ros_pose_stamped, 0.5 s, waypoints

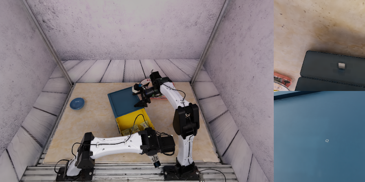R 375 -44 235, -9 85 -51, 99 12 4, 86. L 131 -103 177, 48 3 -88, -38 91 -18, 63. Camera -126 -58 892, 66 0 -75, 0 -100 -1
right_pose: {position: {x: 0.3754, y: -0.0437, z: 0.2349}, orientation: {x: -0.570, y: -0.657, z: -0.339, w: 0.359}}
right_gripper: {position: 0.0860}
left_pose: {position: {x: 0.1312, y: -0.1032, z: 0.1773}, orientation: {x: -0.209, y: 0.947, z: -0.040, w: 0.242}}
left_gripper: {position: 0.0627}

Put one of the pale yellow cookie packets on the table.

right_pose: {position: {x: 0.3749, y: -0.0506, z: 0.2056}, orientation: {x: -0.600, y: -0.651, z: -0.299, w: 0.356}}
left_pose: {position: {x: 0.1175, y: -0.0815, z: 0.1924}, orientation: {x: -0.180, y: 0.955, z: -0.010, w: 0.237}}
left_gripper: {position: 0.0631}
